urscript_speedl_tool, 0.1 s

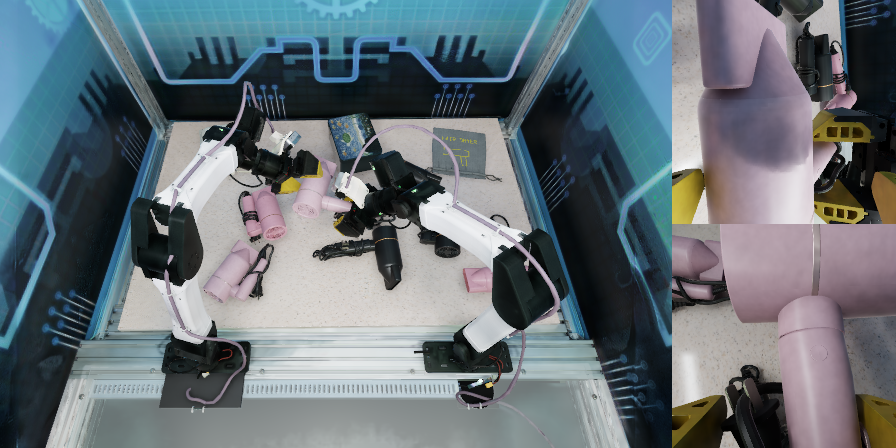R 14 778 477, -71 67 22, 30 1 95, 65. L -69 737 541, 82 58 1, 57 -80 -19, 92. Camera 943, 0 87 50, 100 0 0

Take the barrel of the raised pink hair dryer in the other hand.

speedl(in_tool([0.000, 0.000, 0.000, 0.00, 0.00, 0.00]), a=5) # right
rq_move(190) # right
speedl(in_tool([0.001, -0.001, 0.034, -0.02, 0.01, -0.03]), a=5) # left
rq_move(1) # left
